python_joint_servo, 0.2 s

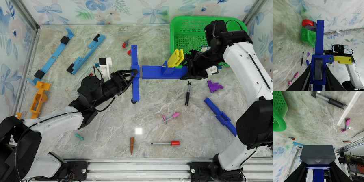R joints 7 105 94 -71 -31 94, 360 -174 181, 5 53 -85, -99 -7 -10, 46. L joints -33 88 35 48 18 -77, 339 19 209, 61 -78 -10, -8 -19 98, 30. Camera -2 0 844, 39 1 -92, 0 -100 -1
right.servo_j([0.126, 1.835, 1.648, -1.240, -0.544, 1.636])
right.gripper.move(0.046)
left.servo_j([-0.581, 1.542, 0.607, 0.834, 0.320, -1.341])
left.gripper.move(0.030)

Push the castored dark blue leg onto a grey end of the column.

right.servo_j([0.128, 1.829, 1.638, -1.227, -0.550, 1.641])
right.gripper.move(0.000)
left.servo_j([-0.592, 1.536, 0.617, 0.819, 0.292, -1.344])
left.gripper.move(0.000)
